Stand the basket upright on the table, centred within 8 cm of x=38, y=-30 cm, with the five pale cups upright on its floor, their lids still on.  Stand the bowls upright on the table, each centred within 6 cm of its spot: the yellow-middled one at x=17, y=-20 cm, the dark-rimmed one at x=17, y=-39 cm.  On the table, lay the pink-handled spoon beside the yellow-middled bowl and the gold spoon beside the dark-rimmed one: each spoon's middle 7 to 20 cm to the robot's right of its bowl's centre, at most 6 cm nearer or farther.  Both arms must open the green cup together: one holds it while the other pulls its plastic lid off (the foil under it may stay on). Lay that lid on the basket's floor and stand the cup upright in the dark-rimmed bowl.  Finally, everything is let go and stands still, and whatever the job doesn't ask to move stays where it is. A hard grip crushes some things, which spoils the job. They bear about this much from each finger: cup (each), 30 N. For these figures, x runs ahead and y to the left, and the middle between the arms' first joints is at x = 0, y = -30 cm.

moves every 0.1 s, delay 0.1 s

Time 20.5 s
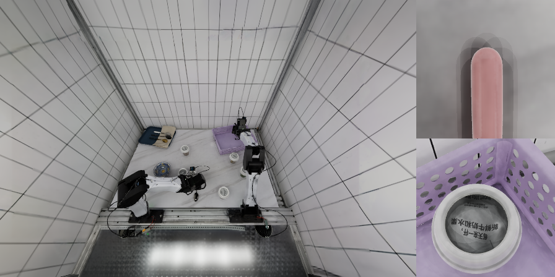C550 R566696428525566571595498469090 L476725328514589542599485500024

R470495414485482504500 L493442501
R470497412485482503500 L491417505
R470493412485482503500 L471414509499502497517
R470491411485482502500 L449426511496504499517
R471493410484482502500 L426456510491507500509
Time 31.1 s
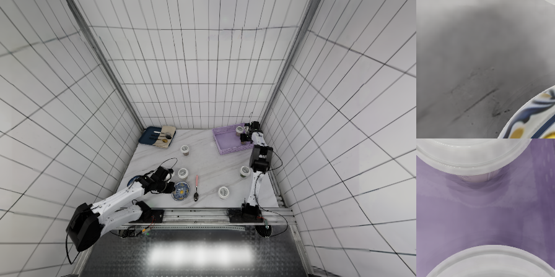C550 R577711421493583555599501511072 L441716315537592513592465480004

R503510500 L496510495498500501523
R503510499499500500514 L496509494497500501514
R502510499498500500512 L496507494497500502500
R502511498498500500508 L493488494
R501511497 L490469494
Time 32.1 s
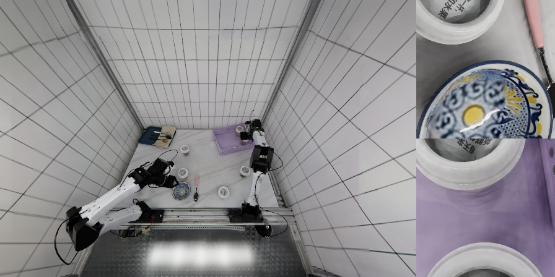C550 R578705420493583556599500513088 L448695318542590514589463472055

R493468416502484501500 L566496522517530504517
R492484411503481501500 L580493534521530499509
R490492416504480501500 L588488541524530496500
R489494419506479501500 L590487542525530493500
R488492419506478502500 L591487541524531492500
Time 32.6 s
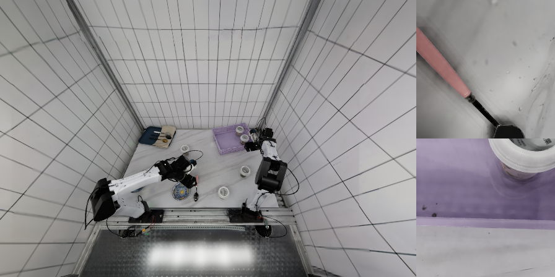C550 R578696381481582554595502530090 L478697325543590510568475431082

R487491418507477502500 L591488539523532488500
R485492416505476503500 L591488537521533486500
R481497411503475504500 L592488534519534484500
R478499408502475505500 L594488531517535483500
R476501419501477506500 L595488528517536483500
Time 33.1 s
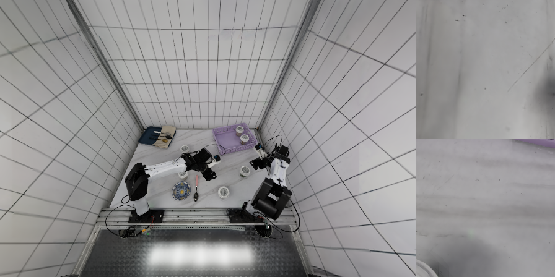C550 R579692352472578557588497547090 L509698338556582509537485409082

R474500431500479506500 L593489525516536483500
R474500457499483507500 L578490518514532486500
R475499475499487507500 L562493511511528489500
R478499487499491507500 L533497501506519495500
R482499491498495507500 L513499495502512498500
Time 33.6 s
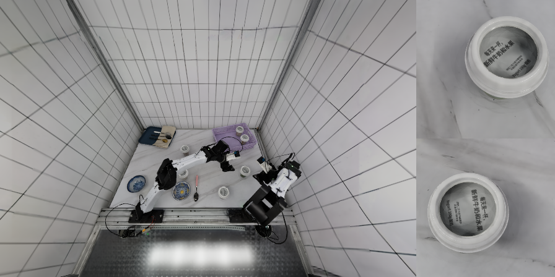C550 R578692333463576553578495562090 L543695351573568499498501400082

R484499493498497507500 L501502491499507501500
R485499494497498508500 L501501493499504500500
R488499494497499507500 L502499496
R491499496498500505500 L502499497
R495500498498500503500 L502499497
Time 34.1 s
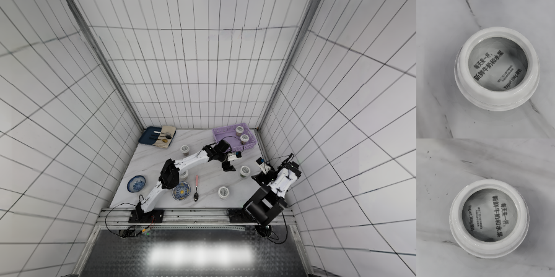C550 R575691332458575551577500564090 L543696349572569495493500400082

R498501499 L502499498
L502499499
hold
hold
L500504501
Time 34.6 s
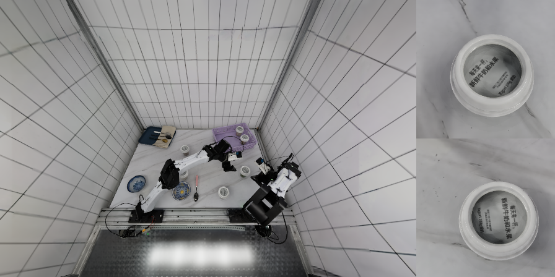C550 R574691331457575550577501564090 L544695349573568494492500400082

L500503501
L499502500
L499499500
L500499501
L500498501
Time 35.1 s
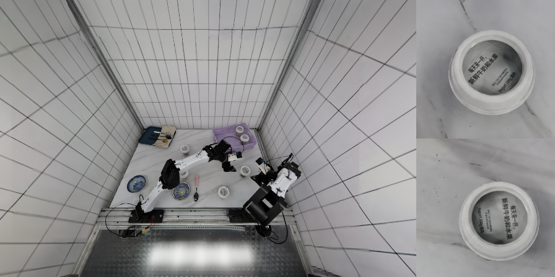C550 R574691331457575550577501564090 L544696349573569494492500400082

L500499500
R493507511502490503500 L504509501499503492500
R486514521504480506500 L508520502497507484500
R479520531507469508500 L511528501495511477500
R478519537512463508500 L516520505496512470500
R483515534515467506500 L519511510498512466500
R486513527515471505500 L519514508497512468500
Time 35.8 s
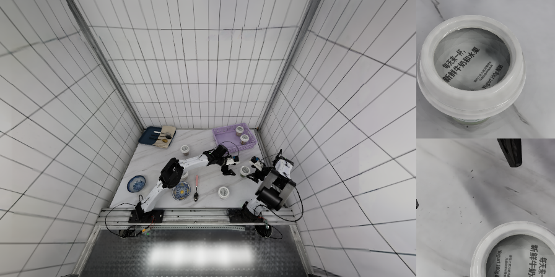C550 R566702341432567530549510587090 L547709348584551482481496402082

R492511516512482503500 L515513503497511473500
R495509510509490501500 L512508500497509477500
R498509505506496501500 L511503499498508480500
R499512503505498500500 L511501499498507481500
R499516501503498501500 L515503499498505486500
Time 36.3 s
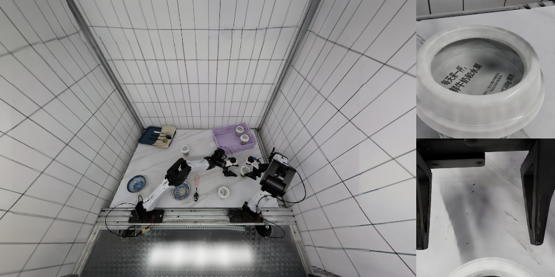C550 R564707346427563526536503593090 L552717348591528470469498405082

R499518500 L520502498499503490500
R500515501 L524497496500501493500
R499512501 L526495494500500495500
R499506501 L526498490500500497500
R499503501 L524503491
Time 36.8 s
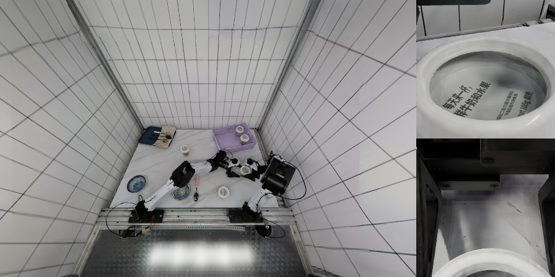C550 R564713346426563526535502594090 L560718346592519466466501406082

L517507496499498501495
L512509501498497502495
R498501499 L506509503498497503491
R498500499 L503508504498497502491
R498500498500500501495 L501507505498497502491
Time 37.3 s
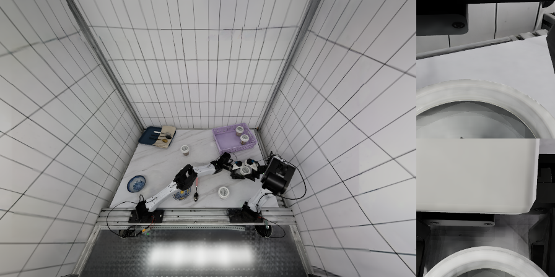C550 R564713346426562527535501594090 L566719343592518465464502407071

R498500498500500501495 L501506505498497502491
R499500499499500501491 L501505504498497502491
R500499500500500500491 L501505504498497502491
R501499500500500500491 L500505503499498501491
R501499501500500500491 L500504502499499501491
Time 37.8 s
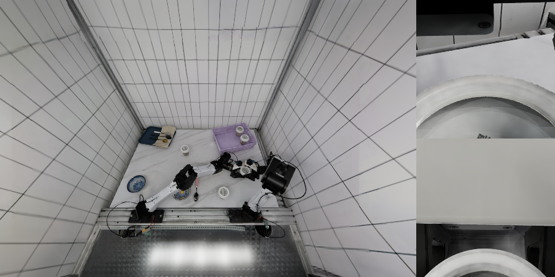C550 R563713346426562526534502594076 L566719344593519467466501406057

R501499501500500499491 L500504500499500501491
R502500502500500499491 L500505499499500501491
R502500502500500499491 L499504499499500501491
R502500502500500499495 L499504499499500501495
R502500502500500499495 L499504499499500501495
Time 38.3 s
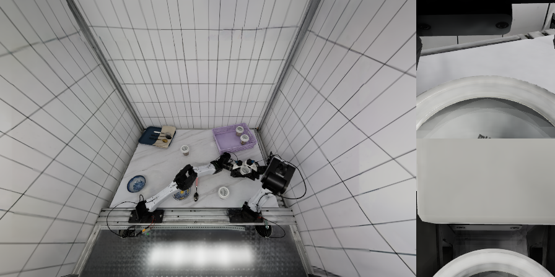C550 R563713345425561526534502594070 L566719345593519468467501406054

R502500502500500499495 L499504499499500501495
R502500502501500499506 L499504499499500501506
R502500501 L499504499
R501500501 L499504499
L499504499
L499504499
L499504499
L499504500
R501497501495500501500 L499509500
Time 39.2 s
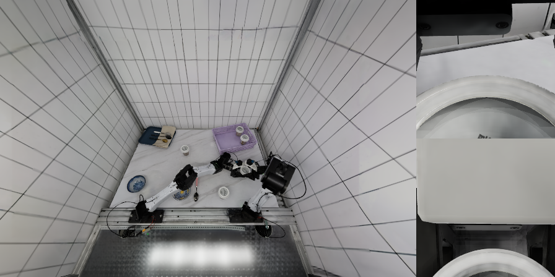C550 R563713345425561526534502594070 L566719345593518468467501406054

R501495501489500504500 L499514499
R501493501484501506500 L499514499
R501491499481502508500 L499513497
R500490497478503508500 L498513497
R499488496476504509500 L498513496
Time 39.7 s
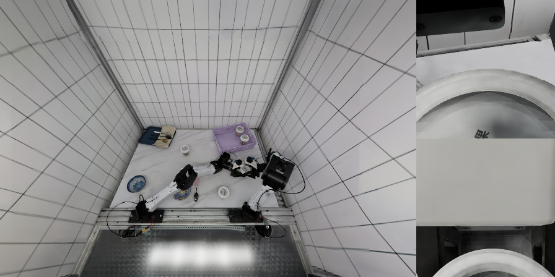C550 R564713347423562515530514594070 L566719346594517470470499405053

R499484494481505508500 L497513495502503501500
R500481492486505506500 L497512495503503501500
R501477492494505504500 L497512495502503501500
R502475492500504502500 L498511496
R504476495503510500500 L499504498499500502506
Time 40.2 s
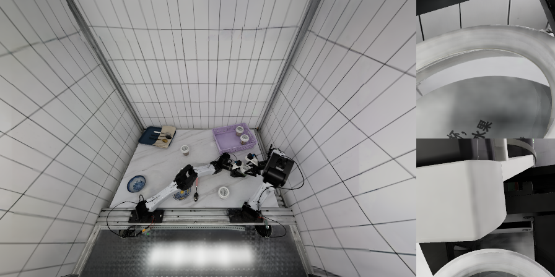C550 R565709347422561510531525592070 L566721345593517468467502406052

R504475496504515499500 L500499500498499503500
R506479498505521499500 L500499501498499503506
R508484501505524499500 L500499501498499502500
R509487504505525499500 L500499501498499502500
R510487507506526499500 L500498501498499502500
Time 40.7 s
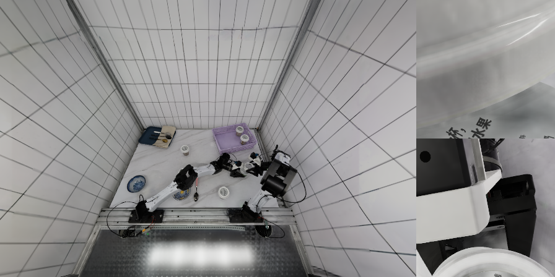C550 R568702347429564530549514586070 L566721345593517467467503406050

R510487508506526499500 L500498501498499502500
R510487508507526499500 L500499501498499502500
R512479509507524499500 L500498501498499502500
R514471510506522500500 L500499501498499502500
R508472534503521501500 L500499501498499502500
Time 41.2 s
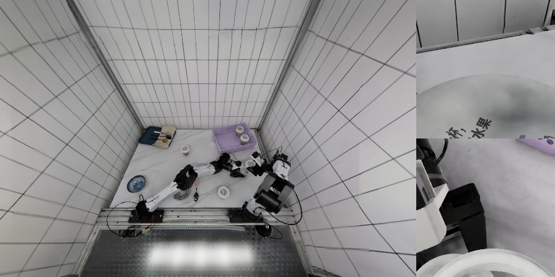C550 R571697350446564554572501570070 L566721345593517467467503406050

R499480554500522502500
R493489576498523502500
R495494588498527501500
R503498595498531500500
R506500597499533499500
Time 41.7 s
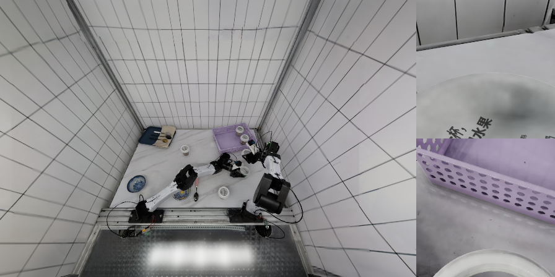C550 R565692371457565563584503555070 L566721345593518467466501406050

R505497597500536498500 L501498501
R502495596501538498500 L501498501
R498495593501541498500 L501498501
R496496591500544498500 L501498501
R493499586499549499500 L501498501
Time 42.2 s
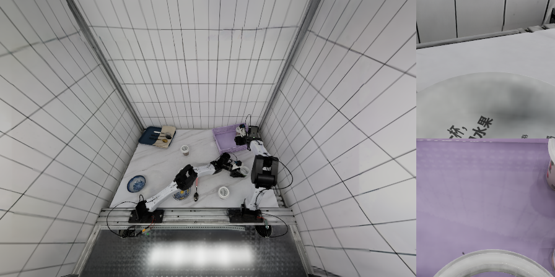C550 R556693413485569571598501520070 L565721345593519467467500406050

R491502580498552499500 L501498501
R494506560496550500500 L501498501
R500511542494546499500 L500498501
R513514514493534499500 L500498500
R521516495493524497500 L500498500
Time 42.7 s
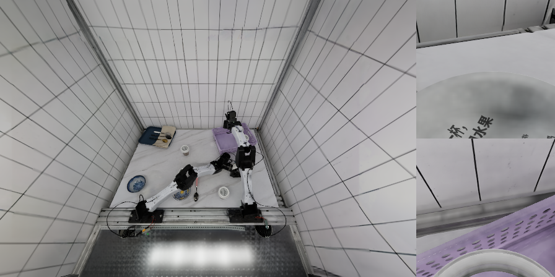C550 R543690445517567573597504474070 L565721345593519467467500406050

R523520482490515496500
R518510489495510496500 L500498500
R516505496498508497500
R513503499500506497500
R510502501501505498500
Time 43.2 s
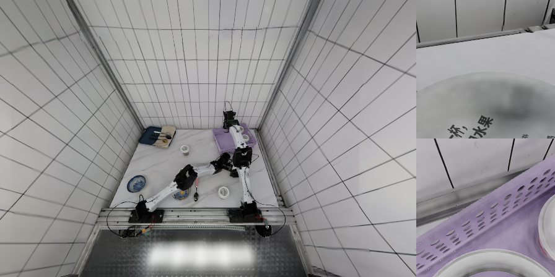C550 R547693440525572564593499464070 L565721345593519467467500406050

R507503501501503498500
R504503501
R502502501
R501495503
R501493503
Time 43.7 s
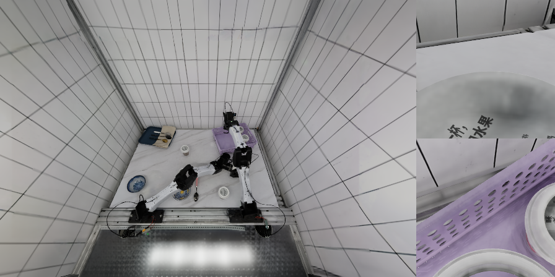C550 R548696439529572563592497462070 L565721345593519468467500406050

R500493502
R500494501
R499495500
R499495500
R499496499
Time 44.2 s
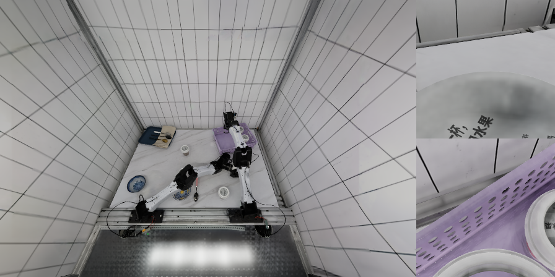C550 R548696440529571564592498461070 L565721345593519468467500406050

R499496499
R499496499
R499496499
R499496499
R500515498
R500534497
R499552499
R498556507504499501500
R498545512506499502500
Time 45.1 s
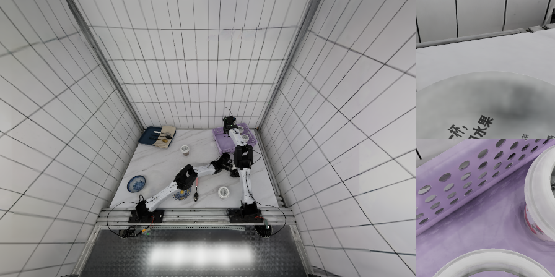C550 R549709436529575560592495462070 L565721345593519468467500406050

R498533513507499502500
R498523513506499502500
R498525509504500501500
R498526505
R498529502
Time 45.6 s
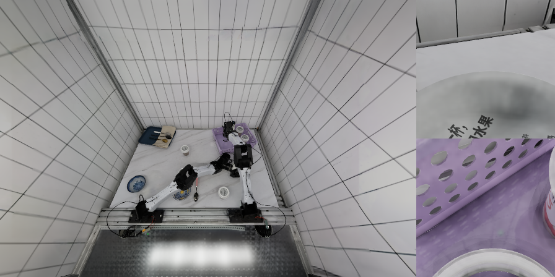C550 R549717439528571565592499461070 L565721345593519468467500406050

R498528501
R499527500497499500500
R499527499496499500500
R499528498496499500500
R499528498495499500514 L500500500500500500539
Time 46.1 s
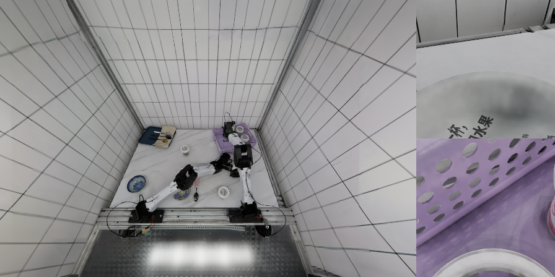C550 R549717440528569567592500461070 L565721345593519468467500406050

R499529498495500500514 L500500501500500500539
R499526498495500500509 L500497500500500500521
R499517498497500500500 L501493500
R499486500 L486484505
R499460501 L471475510
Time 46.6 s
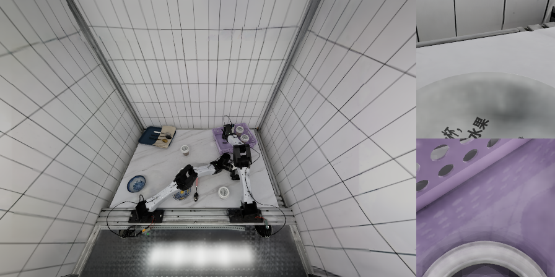C550 R549725438528572563592497462083 L565721344592520468467500406088

R498434491 L462462511501496506500
R496413481 L460449514504491511500
R493411456499492501507 L468439510509486518500
R491414439498484501507 L478428505514483522500
R487440420496477501505 L477428502516481527500
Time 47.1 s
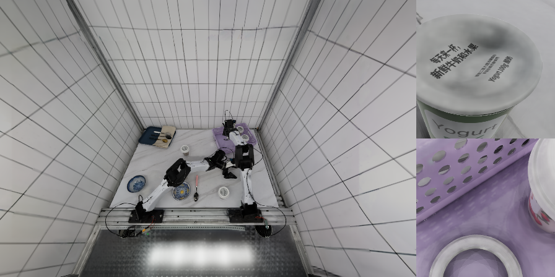C550 R549704429525574562594497466089 L549712347587544479482489402088

R483463416495474501500 L470441496515480532500
R480481415494473501500 L451459494511474529495
R479485418495473501500 L435470498509468524495
R479482419497473501500 L418477499507464519491
R479479418498473502500 L417474505508461513491
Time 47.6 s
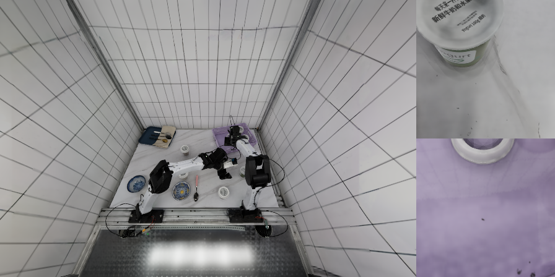C550 R545698396507581558600497492090 L531702339565576503509496400082

R479480416498472501500 L419471507509461509491
R478486413496472501500 L422470507510461506491
R478491409494472499500 L422470506510461506491
R477495406492472498500 L421473503509461506491
R478497404491472497500 L419475501508460507491
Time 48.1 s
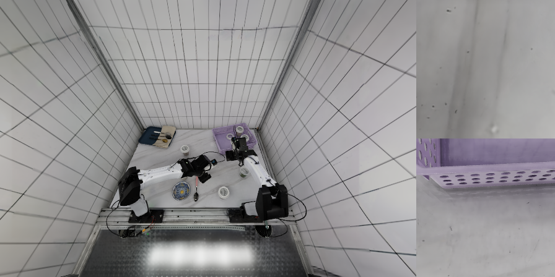C550 R540691360488583555597498524090 L489698335533588534555512417063

R480500402491472496500 L416478500506460507491
R483502400490472496500 L415480498502460507491
R485504398489473495500 L412483496499460507491
R487505397488474495500 L410485495497460507491
R489508396487474494500 L408487493495460507491
